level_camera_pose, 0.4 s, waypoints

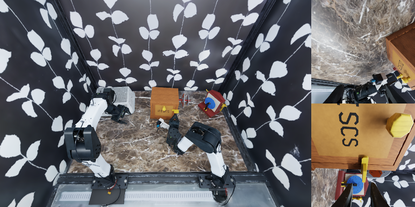R 145 731 489, 24 -2 97, -5 -100 -1, 29. L -171 680 442, 51 85 12, 37 -34 86, 60. Camera 856, 1 77 64, 100 -1 0
R536683372524498597495400499029 L457670360551585512537466586060

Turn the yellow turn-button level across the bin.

R537671364524497597498400497030
